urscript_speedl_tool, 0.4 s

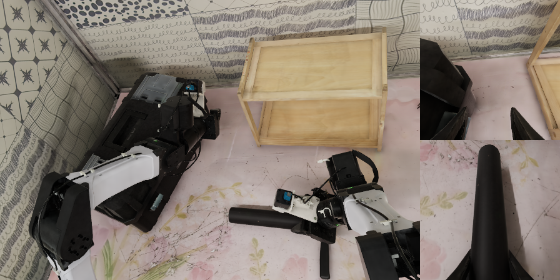R -54 831 321, -69 71 17, 25 2 97, 37. L -241 748 614, 21 53 82, 96 5 -28, 51. Camera 866, -25 79 56, 95 30 0

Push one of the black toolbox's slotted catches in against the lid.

speedl(in_tool([-0.027, -0.009, 0.024, 0.03, -0.02, 0.06]), a=5) # right
rq_move(255) # right
speedl(in_tool([-0.019, 0.057, -0.032, 0.04, -0.02, 0.09]), a=5) # left
rq_move(117) # left
